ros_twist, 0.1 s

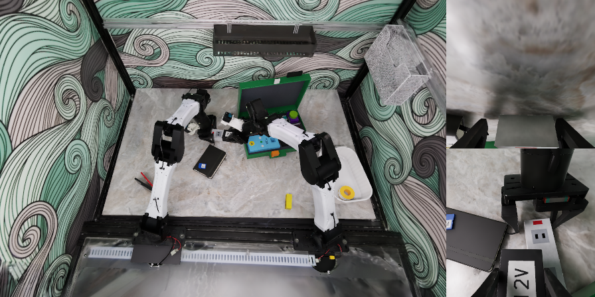R 419 45 92, 16 72 -68, 98 -21 1, 44. L 465 123 15, -5 -38 -92, 100 -10 -2, 69. Camera -159 45 956, 50 3 -86, 3 -100 -1

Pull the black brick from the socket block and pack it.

right_twist: {linear: {x: -0.127, y: -0.104, z: -0.035}, angular: {x: -0.29, y: 0.20, z: -0.39}}
right_gripper: {position: 0.031}
left_twist: {linear: {x: 0.009, y: 0.039, z: 0.102}, angular: {x: 0.03, y: 0.02, z: -0.01}}
left_gripper: {position: 0.070}
